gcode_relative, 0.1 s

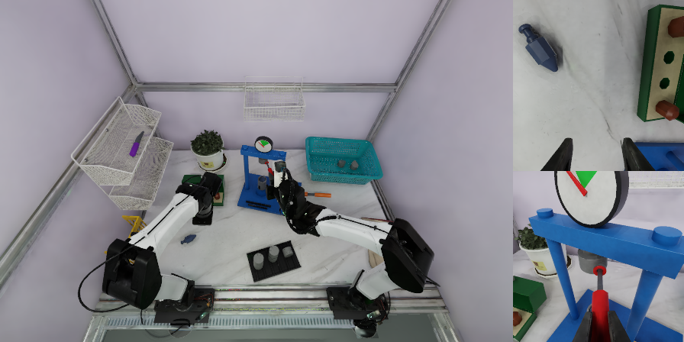R 374 -10 242, 94 28 -20, 29 -96 -1, 14. L 268 255 120, 23 17 -96, 97 0 24, 41. Camera -117 57 869, 63 -1 -77, -1 -100 0

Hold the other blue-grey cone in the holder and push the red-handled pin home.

T1 G91 G1 X0.0 Y0.0 Z0.0 A0.0 B0.0 C0.0 S0.0
T2 G91 G1 X-3.1 Y5.8 Z-2.6 A-1.5 B2.2 C2.9 S42.0
